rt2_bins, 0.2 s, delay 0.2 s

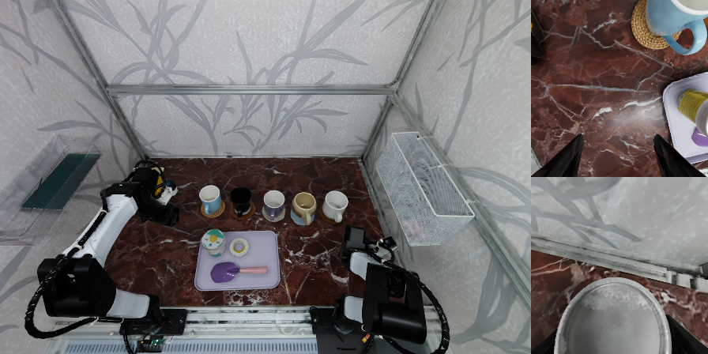R 197 -471 34, 18 -79 -58, -97 -24 2, 85. L 298 295 151, 23 -6 -97, -26 -97 0, 71. Camera -117 -56 883, 64 0 -77, 0 -100 0

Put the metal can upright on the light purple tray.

0 128 128 128 128 128 129 73 128 128 128 128 128 128 63
